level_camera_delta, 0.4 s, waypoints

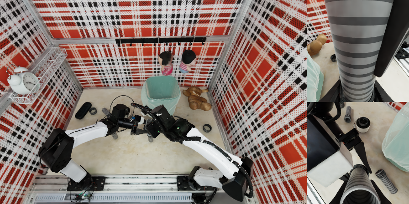R -30 646 364, -50 72 48, 68 -1 73, 36. L -43 704 380, 96 27 -11, -15 14 -98, 44. Camera 890, -1 78 63, 100 2 0

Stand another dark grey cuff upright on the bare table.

R506466493500500501464 L496516501498500501456
